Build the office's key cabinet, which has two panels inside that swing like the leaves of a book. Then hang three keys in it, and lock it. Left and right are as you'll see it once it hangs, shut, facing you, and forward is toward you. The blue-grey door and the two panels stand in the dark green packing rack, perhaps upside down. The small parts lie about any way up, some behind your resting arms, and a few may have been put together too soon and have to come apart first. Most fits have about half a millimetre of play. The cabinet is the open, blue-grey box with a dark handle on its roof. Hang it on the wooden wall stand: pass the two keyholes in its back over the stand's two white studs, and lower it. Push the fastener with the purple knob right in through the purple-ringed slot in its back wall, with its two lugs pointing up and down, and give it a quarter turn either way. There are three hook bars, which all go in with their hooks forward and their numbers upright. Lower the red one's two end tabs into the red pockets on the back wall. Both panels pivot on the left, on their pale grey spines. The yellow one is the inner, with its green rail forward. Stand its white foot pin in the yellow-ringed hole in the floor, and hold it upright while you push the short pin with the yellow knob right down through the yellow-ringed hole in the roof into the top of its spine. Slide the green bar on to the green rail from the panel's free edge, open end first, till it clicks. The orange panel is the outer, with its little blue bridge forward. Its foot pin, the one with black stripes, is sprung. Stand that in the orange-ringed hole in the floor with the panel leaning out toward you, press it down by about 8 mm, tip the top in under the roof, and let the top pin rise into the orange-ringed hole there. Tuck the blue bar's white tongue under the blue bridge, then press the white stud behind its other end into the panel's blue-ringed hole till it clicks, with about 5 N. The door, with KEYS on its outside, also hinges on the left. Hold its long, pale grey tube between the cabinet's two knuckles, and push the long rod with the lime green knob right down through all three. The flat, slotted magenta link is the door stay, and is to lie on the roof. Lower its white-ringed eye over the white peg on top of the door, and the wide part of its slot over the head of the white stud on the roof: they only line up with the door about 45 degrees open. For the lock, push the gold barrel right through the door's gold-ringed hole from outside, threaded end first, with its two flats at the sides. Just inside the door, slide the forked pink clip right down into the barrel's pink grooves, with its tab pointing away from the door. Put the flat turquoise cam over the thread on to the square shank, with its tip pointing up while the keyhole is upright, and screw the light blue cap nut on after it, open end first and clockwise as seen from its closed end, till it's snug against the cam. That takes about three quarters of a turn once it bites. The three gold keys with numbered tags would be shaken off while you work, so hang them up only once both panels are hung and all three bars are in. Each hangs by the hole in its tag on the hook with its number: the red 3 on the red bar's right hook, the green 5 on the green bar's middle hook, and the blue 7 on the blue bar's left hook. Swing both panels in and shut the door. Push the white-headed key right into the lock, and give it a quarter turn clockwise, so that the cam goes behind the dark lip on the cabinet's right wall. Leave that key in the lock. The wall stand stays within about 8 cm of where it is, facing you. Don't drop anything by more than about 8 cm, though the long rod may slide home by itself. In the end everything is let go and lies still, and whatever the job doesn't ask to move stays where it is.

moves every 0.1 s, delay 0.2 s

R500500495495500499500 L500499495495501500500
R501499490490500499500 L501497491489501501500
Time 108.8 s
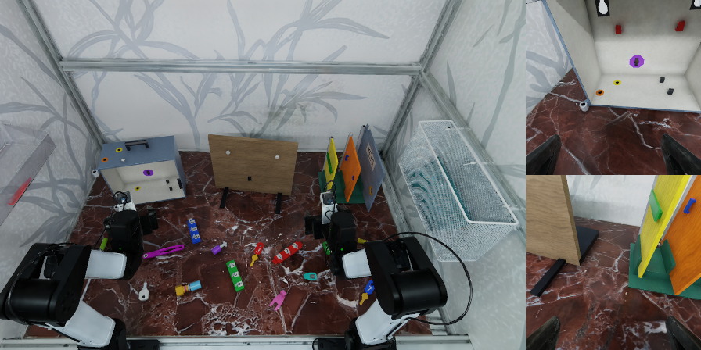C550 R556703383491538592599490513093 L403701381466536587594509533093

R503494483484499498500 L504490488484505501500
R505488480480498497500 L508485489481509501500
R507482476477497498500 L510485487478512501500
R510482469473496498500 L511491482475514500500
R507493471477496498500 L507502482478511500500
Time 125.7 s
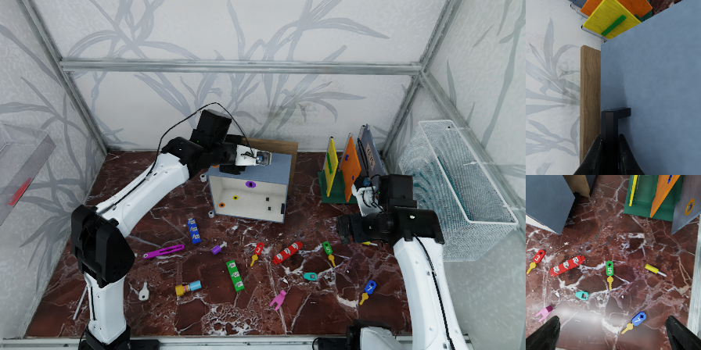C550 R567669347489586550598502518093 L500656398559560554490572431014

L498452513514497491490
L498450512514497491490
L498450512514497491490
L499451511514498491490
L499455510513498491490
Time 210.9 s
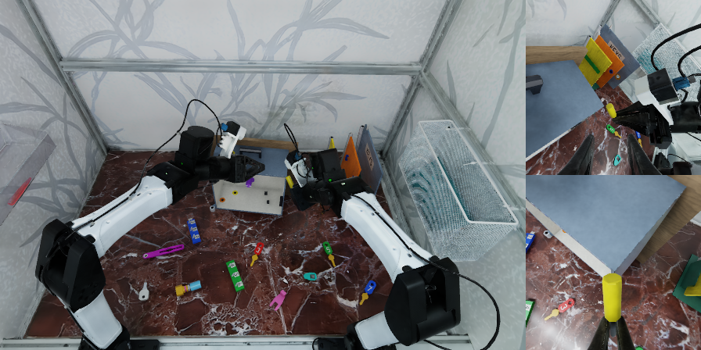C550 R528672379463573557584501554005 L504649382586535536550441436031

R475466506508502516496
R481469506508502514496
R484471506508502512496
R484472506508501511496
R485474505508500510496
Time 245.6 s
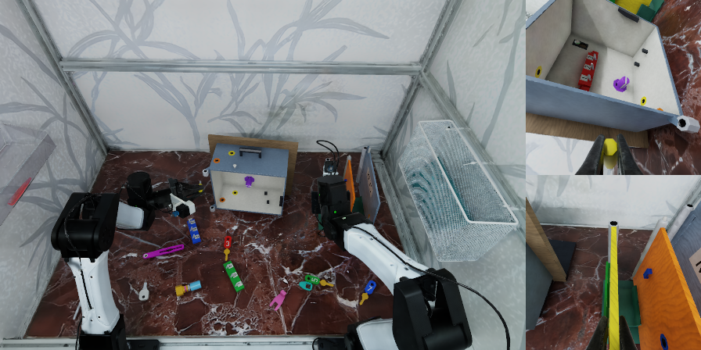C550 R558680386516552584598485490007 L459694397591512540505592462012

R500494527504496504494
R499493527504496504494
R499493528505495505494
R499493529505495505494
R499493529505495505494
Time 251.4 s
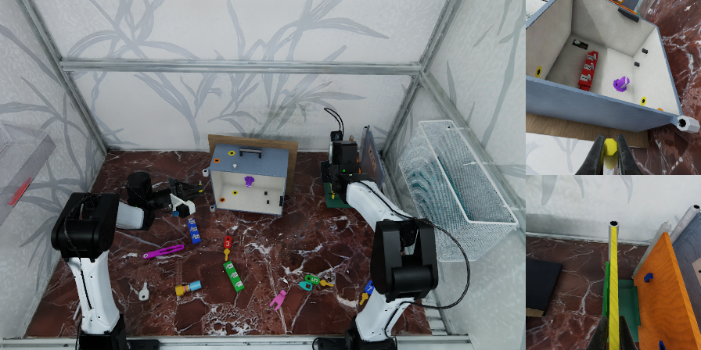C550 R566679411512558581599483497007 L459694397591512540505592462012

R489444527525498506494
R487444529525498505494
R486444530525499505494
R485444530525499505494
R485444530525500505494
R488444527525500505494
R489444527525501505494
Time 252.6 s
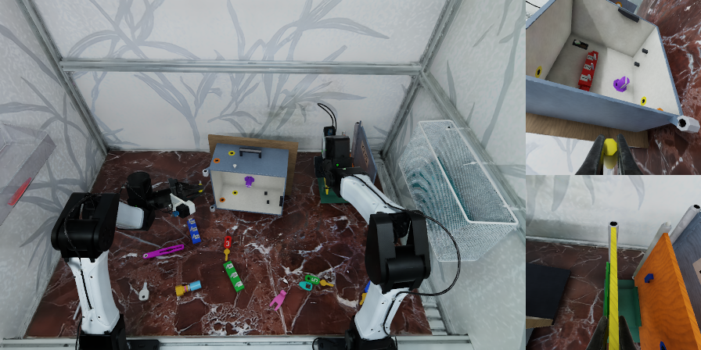C550 R561678417509558581599485500007 L459694397591512540505592462012

R495444522525502504494
R495444522525502504494
R495444522525502505494
R496444522525502505494
R496444522525502505494
R497445522525502504494
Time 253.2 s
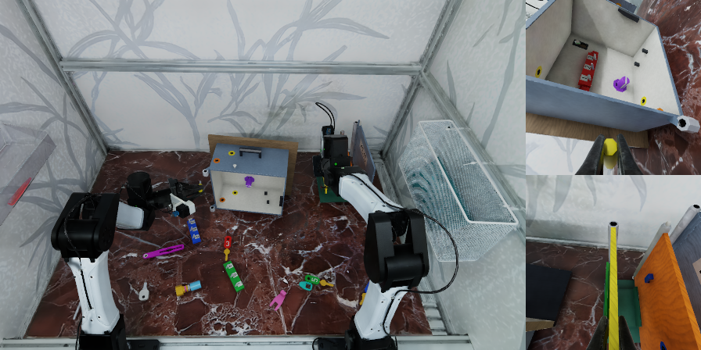C550 R560678417509558581599484500006 L459694397591512540505592462012

R498445522524501504494
R499446522524501503494
R501446522524502503494
R502446522524501503494
R502447522524501502494
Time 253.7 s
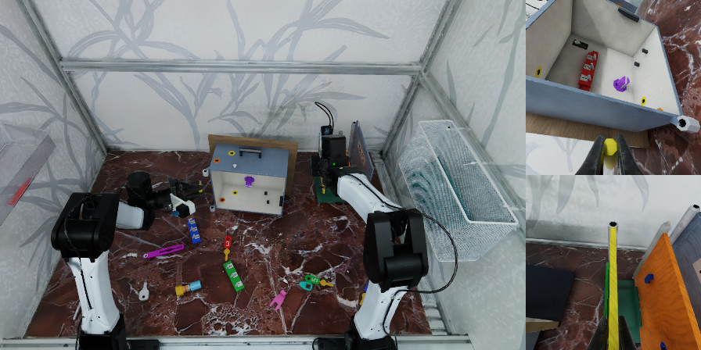C550 R559678417508557581599486500006 L459694397591512540505592462012

R501448521523501502494
R501448521523501502494
R501449521522501502494
R501450520522501502494
R501453519521501501494
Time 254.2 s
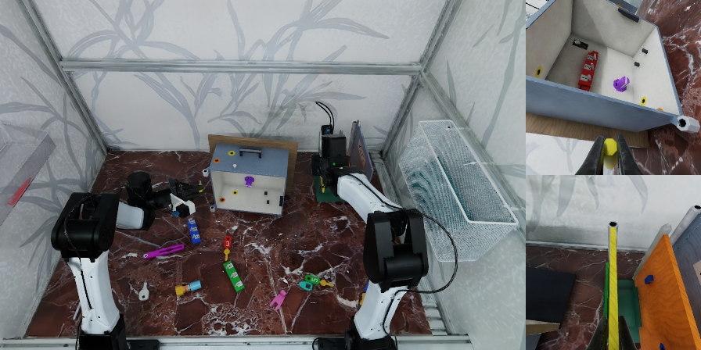C550 R559677418508556582599487499006 L459694397591512540505592462012

R501457517520501501494
R501459516519501501494
R501460515518501501494
R501460515518501501494
R505463512518501501494
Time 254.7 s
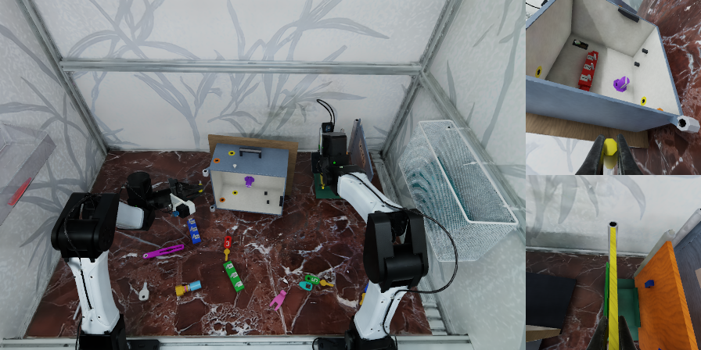C550 R558675418508554584599487499006 L459694397591512540505592462012

R509466509518501501494
R510468506518501501494
R512471503518501502494
R512473499518500502494
R510476496517499502494
R503480498514498502494
R496485500512497502494
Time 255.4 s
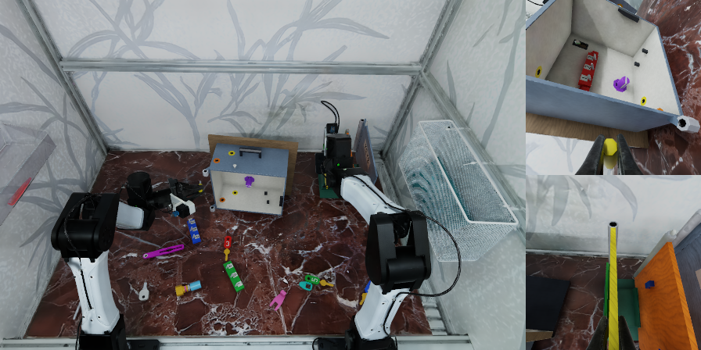C550 R563675417511552585599487496006 L459694397591512540505592462012

R492489501509496502494
R493493500508496502494
R494498499506497502494
R494502498504497502494
R494506496502497502494
R494510495501497503494
R494515494499497503494
R494519493497497503494
R498519493497497505494
R502519493497497506494
R500519493497497507494
R500519493497497508494
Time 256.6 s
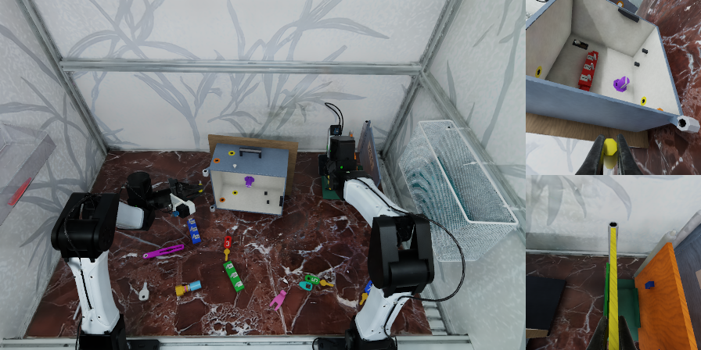C550 R565675416511551585599487495006 L459694397591512540505592462012

R500519493497497509494
R500519493496496510494
R500518493496496511494
R500518494496496511494
R501518494496496513494
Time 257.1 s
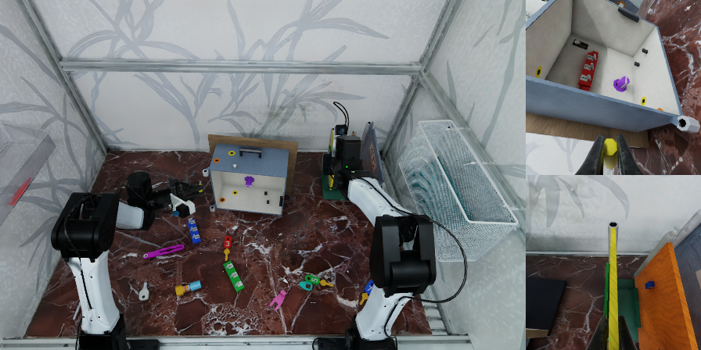C550 R567675416508552585600492495006 L459694397591512540505592462012

R499518494496497512494
R497517494497497511494
R494516495497498510495
R492515495498497510495
R491515495498497510495
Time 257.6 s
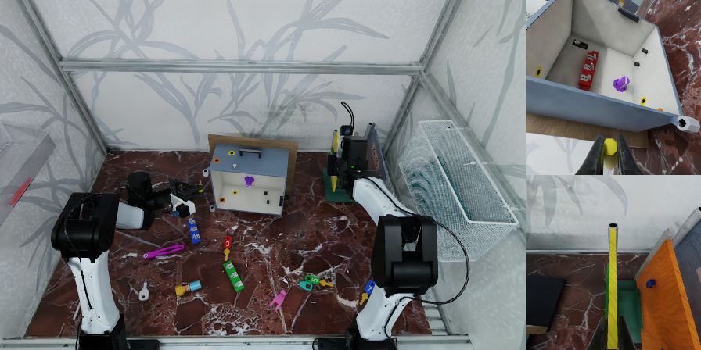C550 R570676416506553584600494496006 L459694397591512540505592462012

R491515495498497510495
R491515495498497509495
R492514496498498508495
R492524494494498507495
R491556491483498506495
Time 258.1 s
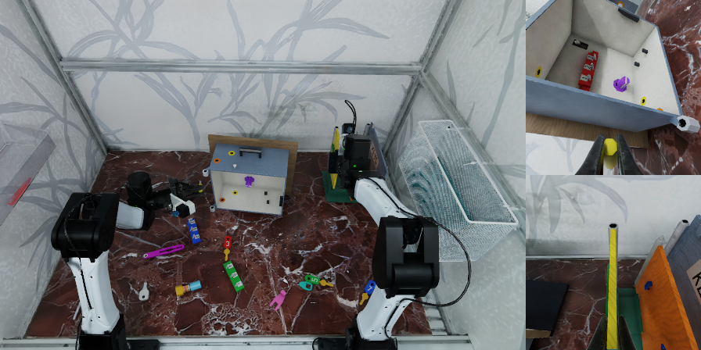C550 R570664417505541591600497496006 L459694397591512540505592462012

R492575489476497505495
R494573489476498503495
R495560489479499501495
R498539490485499500495
R500520491490500499495
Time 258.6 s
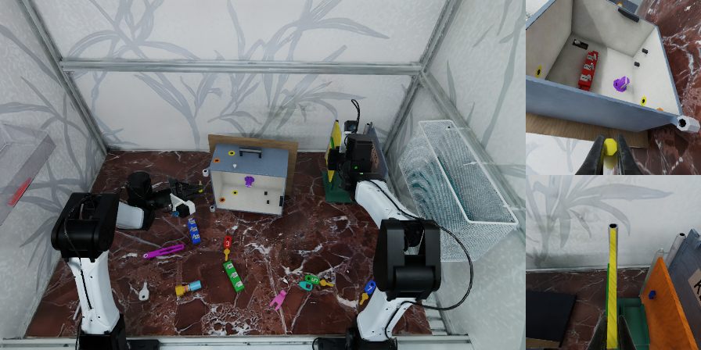C550 R568673417501547588600503498006 L459694397591512540505592462012

R501509494494500499495
R500506495496500499495
R501502498
hold
R501497501
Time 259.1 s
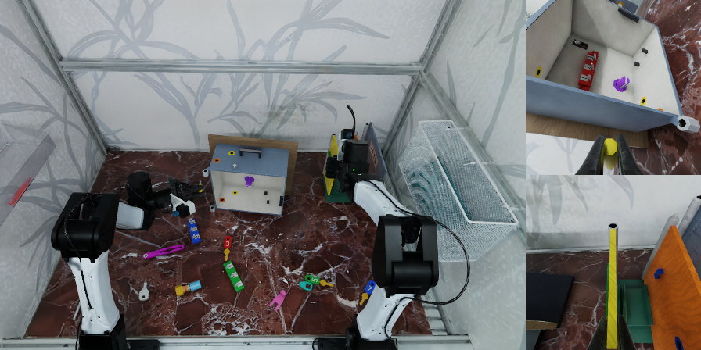C550 R568679415500555584600503498006 L459694397591512540505592462012

R501496501
R501496501
R500496501
R500496501
R500496501
R497494500
R492491498
R489489495500502500495
R486487493499502500495
R480483486497505501495
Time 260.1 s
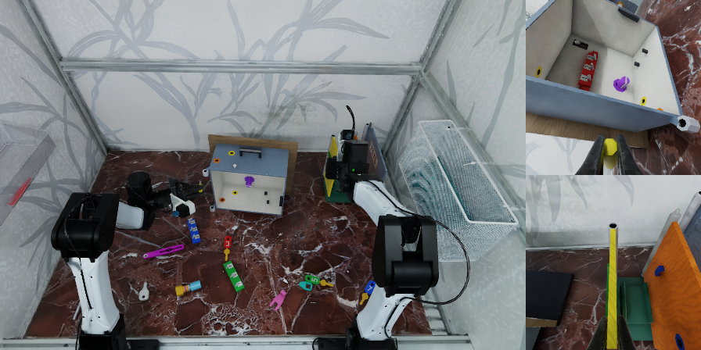C550 R567680414501556583600502498006 L459694397591512540505592462012

R477479480496508502495
R474478471496511503495
R474481465495514504495
R477486460494516504495
R488492470495513503495
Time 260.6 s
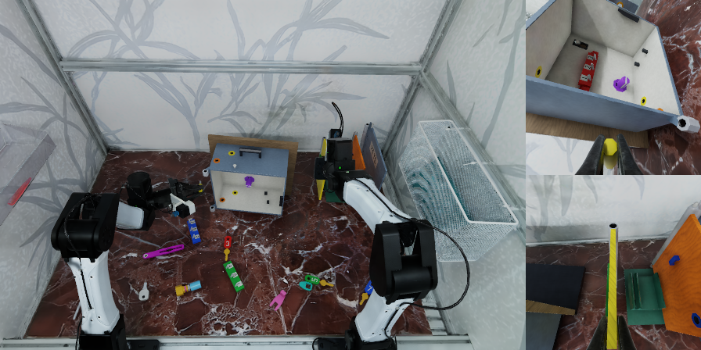C550 R556675408504560580600502493006 L459694397591512540505592462012

R492494468496514502495
R493494465497515502495
R489493458497516502495
R490494465498512502495
R493498463498513501495
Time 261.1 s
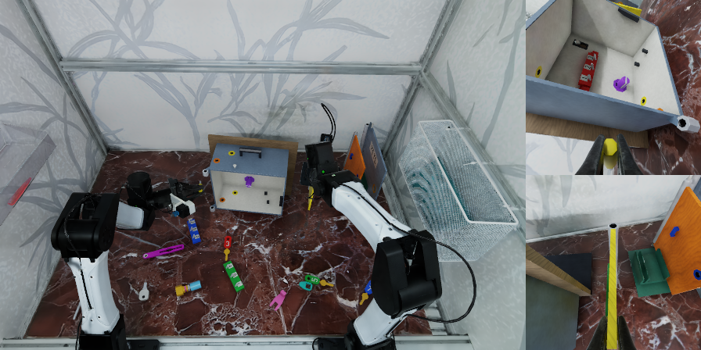C550 R547673397512565575598505481006 L459694397591512540505592462012

R496502460498514500495
R494503453498515499495
R496503461498512499495
R499504461499512498495
R500505460500513497495
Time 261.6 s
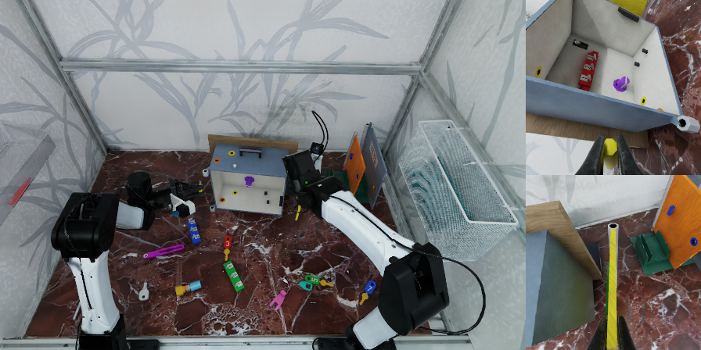C550 R537670384516565574596508473006 L459694397591512540505592462012

R498504453501513496495
R500503462501510497495
R501504464502509496495
R499505464504508496495
R494505459505507495495
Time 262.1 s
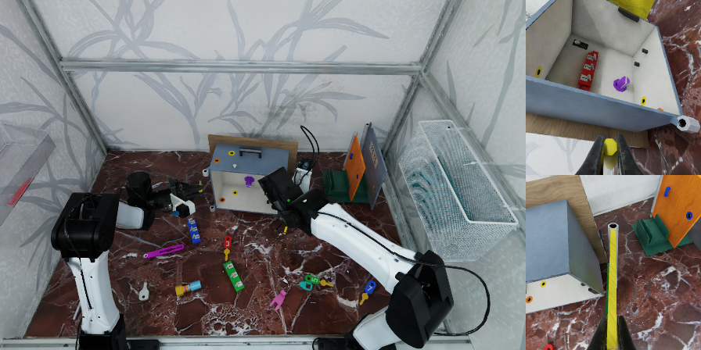C550 R531670372519564574594510467006 L459694397591512540505592462012

R497504467504506495495
R496503474505505496495
R492504477506503496495
R486505477507501496495
R477507481509500497495
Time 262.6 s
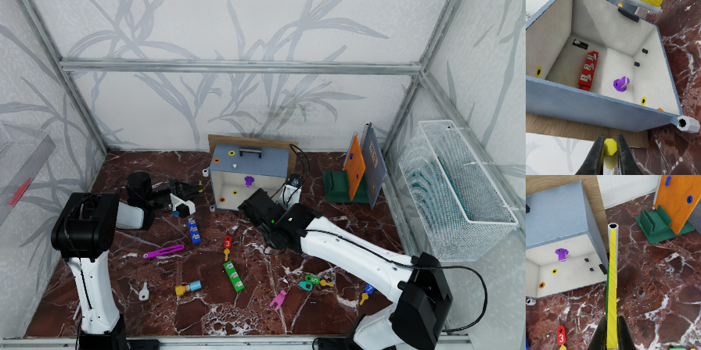C550 R521670361518561578593514467006 L459694397591512540505592462012

R475509488510501497495
R480508495510503497495
R476506499511503500495
R473502502513503502495
R469499503514503503495
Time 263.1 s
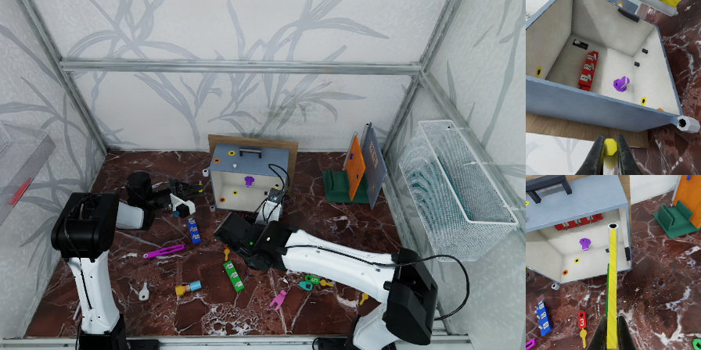C550 R507673355511555583595519474006 L459694397591512540505592462012

R465498502514502504495
R465497501514502505495
R468496501513502505495
R479496501511502503495
R484497502509502501495
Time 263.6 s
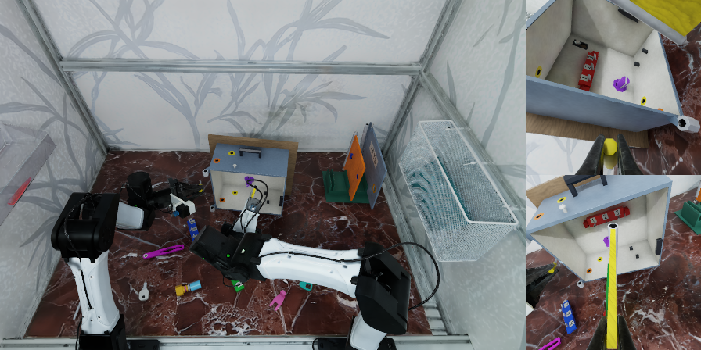C550 R491676355505546589594529480006 L459694397591512540505592462012

R488499502507501500495
R487501501506500498495
R489502500505499497495
R496502503505501496495
R502501505504502495495
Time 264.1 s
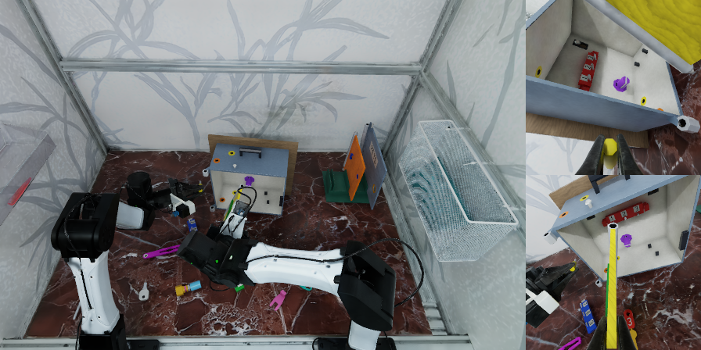C550 R484676356500542591592535484006 L459694397591512540505592462012

R507502507503503495495
R510503509503504494495
R511504509502504494495
R512506509502504494495
R511506506502504494495
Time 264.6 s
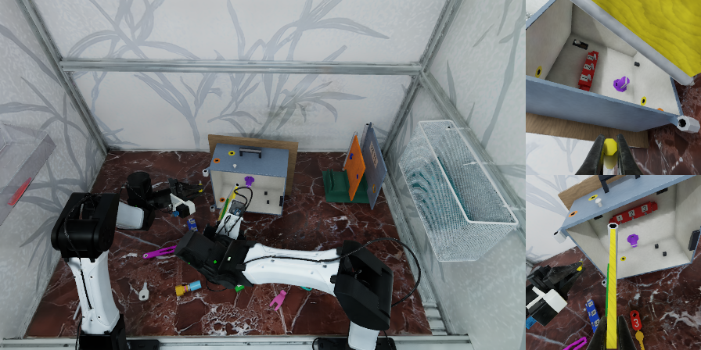C550 R482675357498540592592537485006 L459694397591512540505592462012

R509507503502503494495
R509508502501503493495
R509508502501503493495
R510508501501503493495
R509507501501503494495
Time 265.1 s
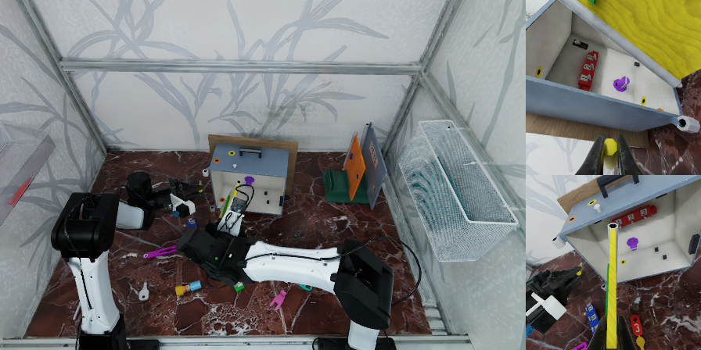C550 R483675358499540592592537485006 L459694397591512540505592462012

R509506501501503495495
R507505500500502496495
R505504500500501497495
R503502499
hold
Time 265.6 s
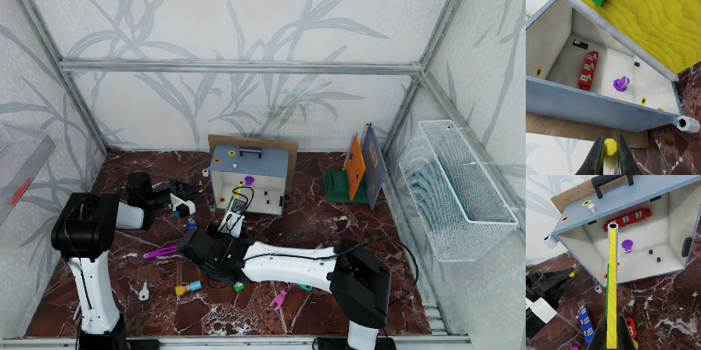C550 R485677359503539592593532483006 L459694397591512540505592462012

hold
hold
hold
hold
hold
R499498500
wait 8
R500499505
R501500510
R502500516
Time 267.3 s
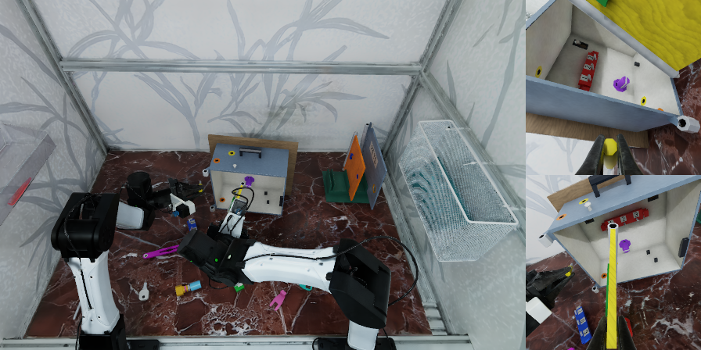C550 R485677359504539592594531483006 L459694397591512540505592462012

R503501519
R501503519
R499504518498498502495
R498504518498497502495
R497505518498497502495
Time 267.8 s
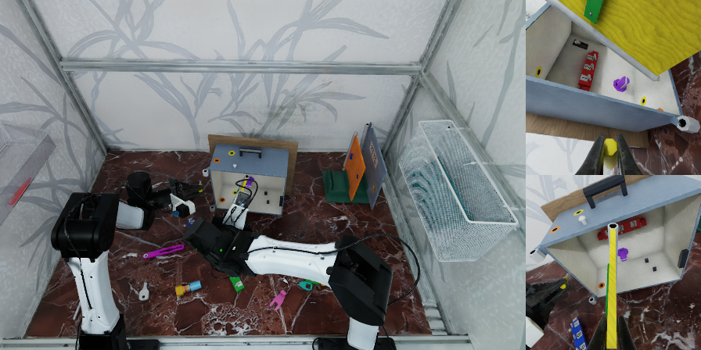C550 R488676366506537593593531481006 L459694397591512540505592462012

R498505524498497502495
R499504530498497503495
R499504535498497504495
R501504539498499505495
R503504537499500505495
